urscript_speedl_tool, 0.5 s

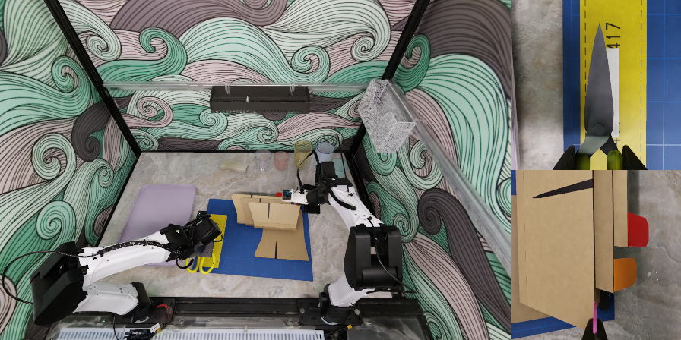R 164 760 472, -40 86 32, 7 -32 95, 1. L -194 815 330, 2 91 41, 100 1 -7, 34. Camera 887, 0 76 65, 100 0 0

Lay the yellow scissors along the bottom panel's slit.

speedl(in_tool([0.000, 0.000, 0.000, 0.00, 0.00, 0.00]), a=5) # right
rq_move(255) # right
speedl(in_tool([-0.022, 0.141, -0.006, -0.02, 0.01, 0.05]), a=5) # left
rq_move(201) # left
